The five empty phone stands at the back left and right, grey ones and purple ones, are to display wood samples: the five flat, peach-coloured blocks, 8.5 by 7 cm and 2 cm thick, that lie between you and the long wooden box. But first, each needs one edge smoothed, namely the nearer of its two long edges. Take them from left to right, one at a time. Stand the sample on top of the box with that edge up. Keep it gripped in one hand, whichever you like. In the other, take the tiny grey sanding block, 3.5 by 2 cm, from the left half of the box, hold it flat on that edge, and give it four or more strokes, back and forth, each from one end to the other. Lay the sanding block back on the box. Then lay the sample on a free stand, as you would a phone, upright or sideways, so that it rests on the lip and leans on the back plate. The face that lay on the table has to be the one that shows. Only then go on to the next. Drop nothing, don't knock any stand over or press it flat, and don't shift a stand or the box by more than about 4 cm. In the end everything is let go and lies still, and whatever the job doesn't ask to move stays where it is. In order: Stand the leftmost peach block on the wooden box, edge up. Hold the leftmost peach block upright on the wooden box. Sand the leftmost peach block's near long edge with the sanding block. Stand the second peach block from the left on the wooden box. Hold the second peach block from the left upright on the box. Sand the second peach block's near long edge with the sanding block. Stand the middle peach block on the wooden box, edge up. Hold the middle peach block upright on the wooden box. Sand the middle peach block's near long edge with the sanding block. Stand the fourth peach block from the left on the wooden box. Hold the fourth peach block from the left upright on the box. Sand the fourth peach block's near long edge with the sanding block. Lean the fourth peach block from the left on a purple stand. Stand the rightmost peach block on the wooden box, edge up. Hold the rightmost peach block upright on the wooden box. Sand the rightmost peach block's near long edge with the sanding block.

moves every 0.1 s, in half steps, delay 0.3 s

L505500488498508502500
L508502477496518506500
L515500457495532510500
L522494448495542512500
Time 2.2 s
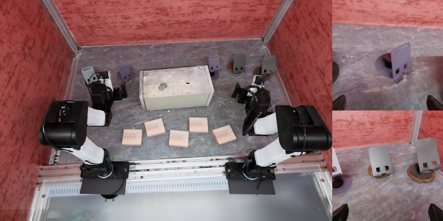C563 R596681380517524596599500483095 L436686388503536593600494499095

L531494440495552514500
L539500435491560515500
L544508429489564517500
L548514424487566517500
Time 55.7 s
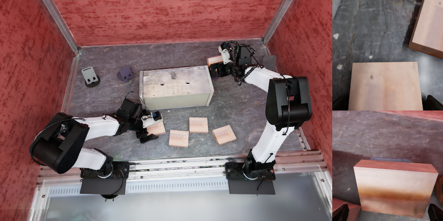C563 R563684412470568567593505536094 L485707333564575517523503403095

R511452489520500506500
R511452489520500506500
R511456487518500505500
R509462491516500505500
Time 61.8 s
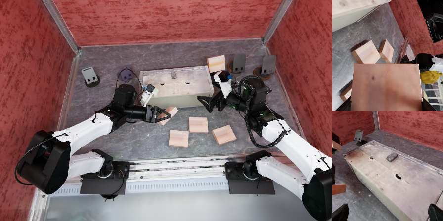C563 R537656359427533560565506576094 L499670335592537507536419453072

R464478453519502516500 L517442509476496470490
R462478453521504518500 L517444509474496470490
R465480457519506516500 L515450507476498472490
R468478469519508516500 L513452507476498474490
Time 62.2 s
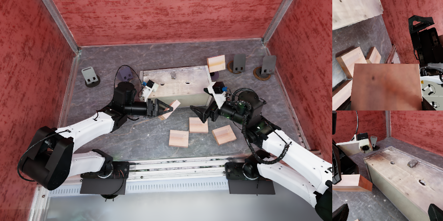C563 R528654348421525556559504581094 L502664338596527507528410466072

R473474486517512517500 L514454505478498474490
R473478490517510517500 L512454503482498476490
R475482490515510515500 L510458503486498479490
R484482505511510513500 L508462505489498481490
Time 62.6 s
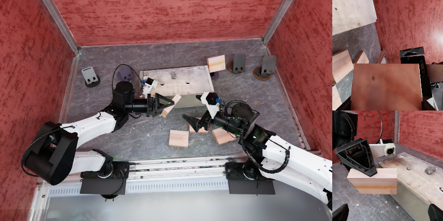C563 R519652339418517554555501583094 L504658341598517509518403482072

R489480513509510511500 L506468504491498483490
R493482517507508511500 L504474504493498487490
R491478515509506511500 L502474504495498488490
R489472513509504513500 L502474506497496490490
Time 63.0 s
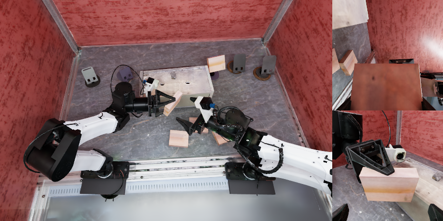C563 R514652336417512555555499583094 L505655341599510509511401491072

R487468513509504513500 L504478506497496490490
R487464513509504513500 L504480506497496490490
R491460511509504513500 L502482506499496492490
R497460508509504513500 L500484506502496494490
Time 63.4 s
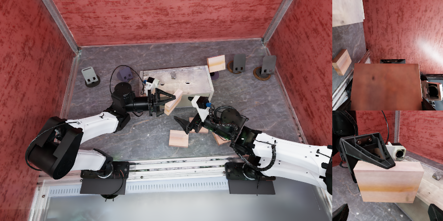C563 R512655338418514556557499582094 L506653342599506509507400497072

R500462504509504513500 L498486504504498494490
R502466502509504511500 L498486502504498494490
R502468504507504511500 L498486502504498494490
R502468504507504511500 L498488502504498496490
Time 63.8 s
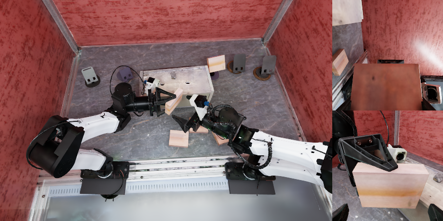C563 R511654340419513557557499582094 L506652342599505510505400500072

R500472502507502509500 L500490504
R500476500506502506500 L500492504
R500486498 L500492502
R500492498 L500494502
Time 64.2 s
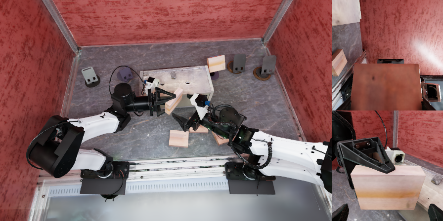C563 R511653340419511558558499582094 L506651342599504510504400500072

hold
hold
hold
hold
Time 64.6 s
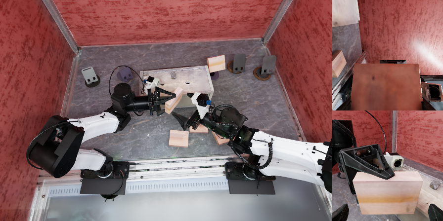C563 R511650340419507559559499581094 L506651343599503511503400498072

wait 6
R494504504
R489506507
R481508515
R474510518
R479504514
R483498513
R485494511
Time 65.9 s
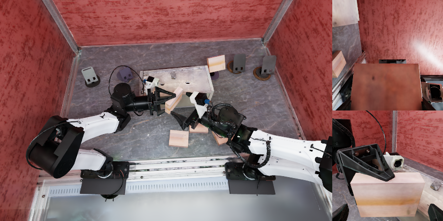C563 R509650341419508559559499581094 L506650343599503511503400498072

R483498513
R485500513
R485502513
R485500513
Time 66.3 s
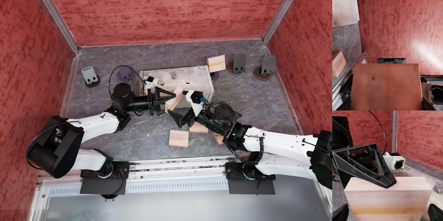C563 R507651343419508559559499581094 L506650343599503511503400498072

R487502511
R493500508
R498500504
hold
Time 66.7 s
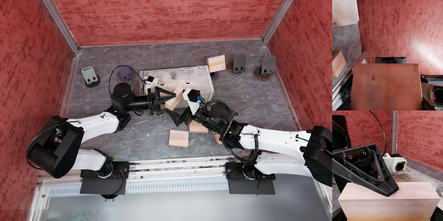C563 R504651345419508559559499581094 L506650343599503511503400498072

hold
hold
hold
R498504502
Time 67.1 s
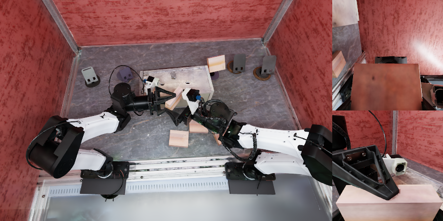C563 R504651345419507559559499581094 L506650343599503511503400498072

hold
hold
hold
hold
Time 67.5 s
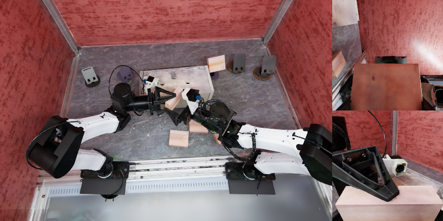C563 R503651345419507559559499581094 L506650343599503511503400498072

R500502500500500500460
R500502500500500500460
R500502498500500500460
R500502498500500500460
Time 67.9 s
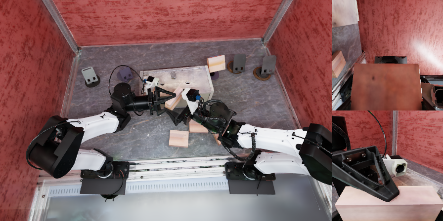C563 R503651346419507559559499581090 L506650343599503511503400498072

R500502498500500500460
hold
hold
L500500500500500500524
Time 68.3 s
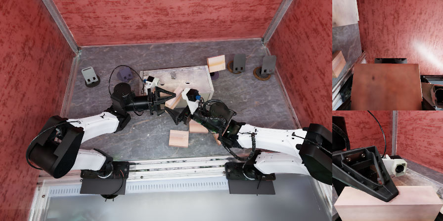C563 R503651346419507559559499581086 L506650343599503511503400498072

L500500500500500500524
L500500500500500500522
hold
L500506500
L500506500
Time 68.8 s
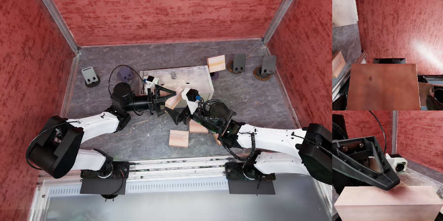C563 R503651346420507559559499581086 L506650343599503511503400498094

L474502496
L448498494
L432500499508502507500
L430512498513508515500
R502508500 L455524506522514522500
R502506500 L481528515528518528500
